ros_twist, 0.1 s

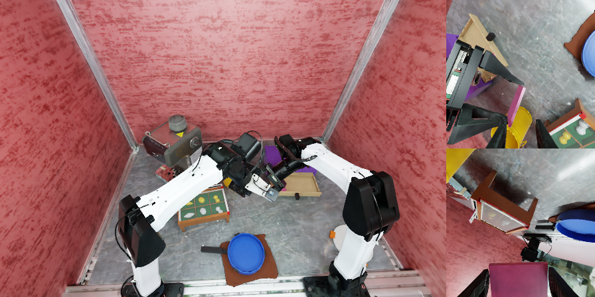R 303 -79 180, -18 73 -66, -73 -55 -40, 55. L 265 -47 236, 17 -44 -88, -68 59 -43, 27. Camera -99 62 803, 70 -1 -71, -4 -100 -2

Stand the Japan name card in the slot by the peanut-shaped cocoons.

right_twist: {linear: {x: -0.043, y: 0.037, z: 0.030}, angular: {x: -0.02, y: 0.13, z: 0.02}}
right_gripper: {position: 0.045}
left_twist: {linear: {x: -0.035, y: -0.003, z: 0.022}, angular: {x: 0.20, y: -0.25, z: -0.49}}
left_gripper: {position: 0.027}
